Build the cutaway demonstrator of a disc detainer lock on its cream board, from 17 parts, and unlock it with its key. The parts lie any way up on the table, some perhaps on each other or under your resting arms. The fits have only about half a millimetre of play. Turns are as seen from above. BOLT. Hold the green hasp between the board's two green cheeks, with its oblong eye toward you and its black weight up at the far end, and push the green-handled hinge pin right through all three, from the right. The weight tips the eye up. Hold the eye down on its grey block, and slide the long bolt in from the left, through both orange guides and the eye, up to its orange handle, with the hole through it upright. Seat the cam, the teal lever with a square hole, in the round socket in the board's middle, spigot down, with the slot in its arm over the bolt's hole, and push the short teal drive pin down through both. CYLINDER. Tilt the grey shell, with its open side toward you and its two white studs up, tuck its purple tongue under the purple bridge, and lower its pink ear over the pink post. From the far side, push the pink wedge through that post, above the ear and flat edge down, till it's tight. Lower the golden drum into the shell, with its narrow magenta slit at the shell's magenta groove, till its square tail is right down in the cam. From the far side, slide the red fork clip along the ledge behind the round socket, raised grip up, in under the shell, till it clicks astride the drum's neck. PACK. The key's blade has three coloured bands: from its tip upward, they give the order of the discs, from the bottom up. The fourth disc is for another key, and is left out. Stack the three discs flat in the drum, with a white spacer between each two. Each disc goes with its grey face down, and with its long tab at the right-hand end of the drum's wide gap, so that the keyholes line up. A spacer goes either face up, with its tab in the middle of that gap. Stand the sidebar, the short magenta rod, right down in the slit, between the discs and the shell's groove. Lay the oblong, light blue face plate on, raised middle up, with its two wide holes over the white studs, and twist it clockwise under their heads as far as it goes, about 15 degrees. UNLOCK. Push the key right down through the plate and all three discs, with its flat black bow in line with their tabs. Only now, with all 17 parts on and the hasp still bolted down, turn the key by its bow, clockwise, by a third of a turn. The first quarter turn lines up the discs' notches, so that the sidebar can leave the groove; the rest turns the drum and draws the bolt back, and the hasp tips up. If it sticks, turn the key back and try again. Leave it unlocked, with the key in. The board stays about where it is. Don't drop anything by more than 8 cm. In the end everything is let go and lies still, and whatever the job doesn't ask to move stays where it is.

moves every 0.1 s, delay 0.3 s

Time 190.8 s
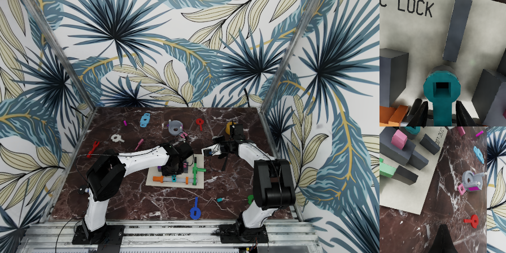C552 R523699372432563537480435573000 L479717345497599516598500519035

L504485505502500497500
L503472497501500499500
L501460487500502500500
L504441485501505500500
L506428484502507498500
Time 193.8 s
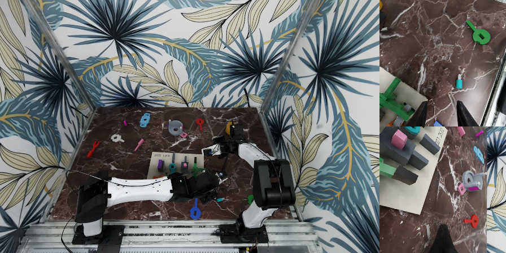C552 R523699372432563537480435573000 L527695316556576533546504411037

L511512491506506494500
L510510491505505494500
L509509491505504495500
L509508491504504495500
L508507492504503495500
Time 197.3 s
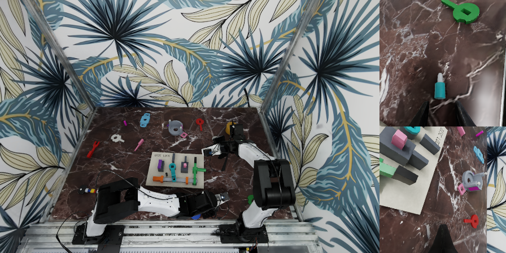C552 R523699372432563537480435573000 L533718309564570533532514406032

L515496511501500496500
L511495508500500497500
L505496506500500499500
L501498504
L499501503500500501500
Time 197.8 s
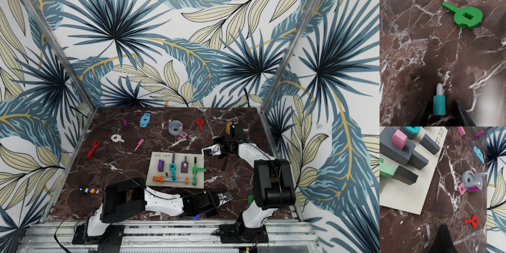C552 R523699372432563537480435573000 L537720311566567533533514407032

L499501503
L499501504
L499501505
L499501505
L499501505
L499501505
L499501504
L499500503
L499501503
L499501503
L500501502
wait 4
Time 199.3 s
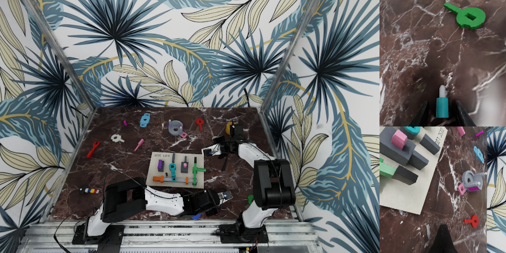C552 R523699372432563537480435573000 L537720312566567534533514407032

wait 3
R498503490495502506500 L501499497500501500473
R495506480491504512500 L503498496500501500473
R494506473489504516500 L503497496500501500489
R494498474490504518500 L503497498500501499493
R495488481495503517500 L502497499500500499493
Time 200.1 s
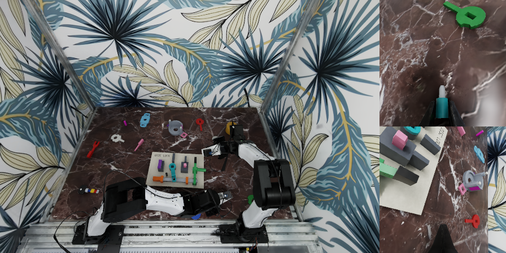C552 R523700370431563536482437576000 L537720312565568534533514407015

R495485484496503515500 L502497499500500499493
R496485490499501511500 L499482499501500500490
R497486496501500508500 L497467498502500501490
R498487500502500505500 L495457498
R498489500502500504500 L490453507508504505490
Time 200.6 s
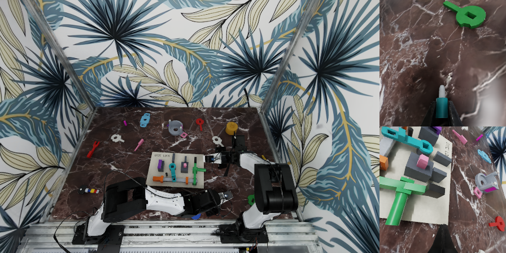C552 R521704359424557531496448585000 L537720312565568533533515407013

R499490500502499503500 L489450517514507507490
R499491500502499503500 L485458522518509511490
R499492500502499502500 L480467523519511514490
R499495500 L476474522519512517490
R499497500 L476475520518513517490
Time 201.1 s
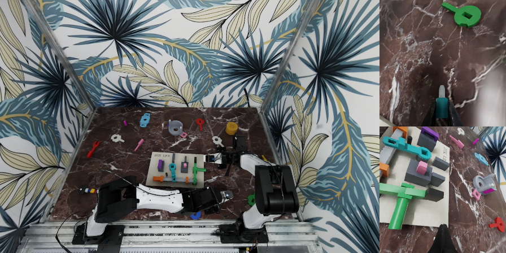C552 R521703359422554532499448585000 L534713312560573533525523406013

L477472519518514517490
L477470518517514517490
L477469518517514517490
L476469517516515517490
L474470517515515517490
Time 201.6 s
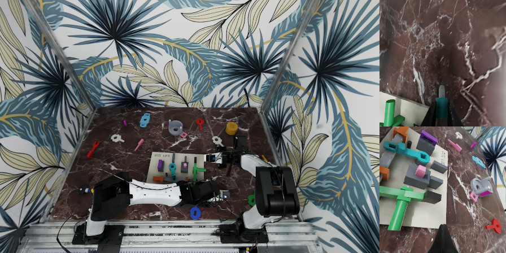C552 R521701359421552532499447585000 L525712319546580538501543410013

L473470517514515518490
L473469516514516518490
L473469514513516518490
L472469513511516518490
L472469513510517518490
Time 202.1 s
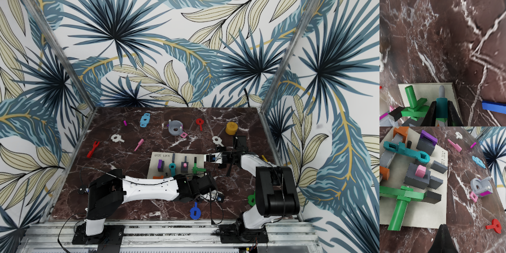C552 R521701359421552532499447585000 L515709324532585542471551419013

L471469513510517518490
L470470511509517519490
L470471510508517519490
L470471510508517519490
L469473510507517519490
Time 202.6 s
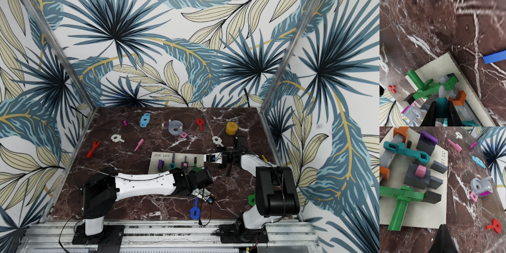C552 R521701359421552532499447585000 L505705328519588544441546433013

L469474510507518520490
L467480508506518520490
L465486506504517521490
L473487504504512515490
L471491503503512516490
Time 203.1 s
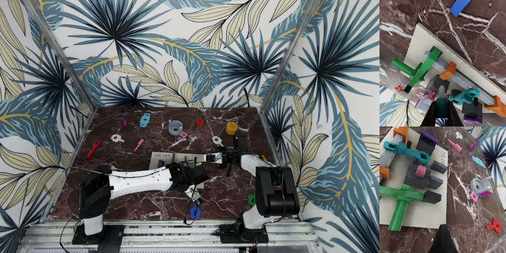C552 R521701359421552532499447585000 L495702331505589546418530451013

L471492503502513516490
L472492503502511514490
L476493504501511513490
L480495503501510512490
L484496502501509510490
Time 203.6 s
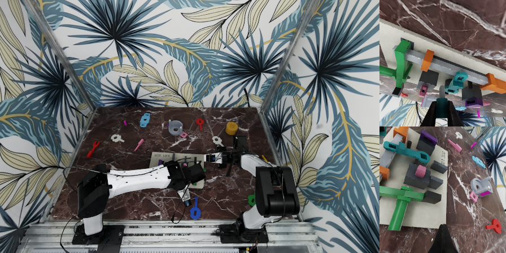C552 R521701359421552532499447585000 L487702333495588547407512467013

L486498501501506507490
L488501500501504505490
L489503500501502503490
L492504501
L494503502
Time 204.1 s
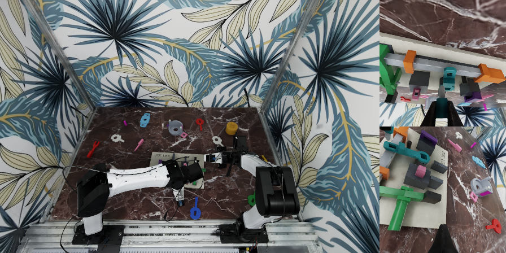C552 R521701359421552532499447585000 L483703334490588546403501477013

L495500502
L495499501
L494498501
L494498501
L494498500
